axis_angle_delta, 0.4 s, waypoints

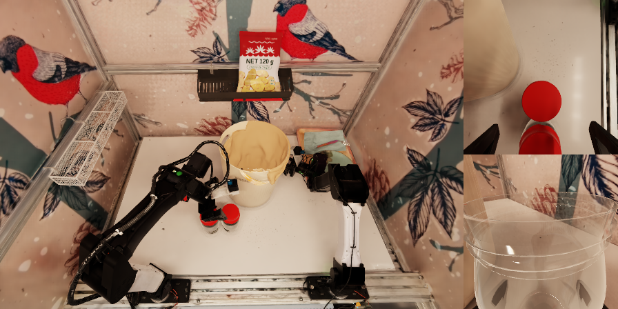R 541 -191 48, 60 79 -11, 80 -60 -2, 69. L 228 91 196, 4 -56 -83, -100 -9 2, 89. Camera -121 60 889, 64 -1 -77, -2 -100 0

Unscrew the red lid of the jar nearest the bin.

right position: 0.1 -0.1 0.0; rotation: 0.00 0.00 -1.00 0.5; gripper: 9.4
left position: 0.5 -3.0 -6.5; rotation: 0.41 -0.15 -0.90 0.1; gripper: 9.0
